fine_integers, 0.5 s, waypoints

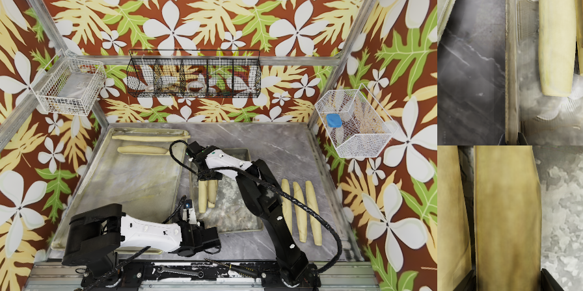R 388 -33 31, 30 -13 -94, 0 -99 13, 47. L 178 46 32, 67 7 -74, 11 -99 1, 9. Camera -118 -57 881, 63 0 -78, 0 -100 0
38816,-3306,3143,29733,271,4608,4735,17788,4589,3205,-28991,-1731,-11220,899

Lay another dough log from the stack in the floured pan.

37107,-2221,7791,30426,655,4219,6702,17891,3402,5824,-29159,-1262,-11125,4208
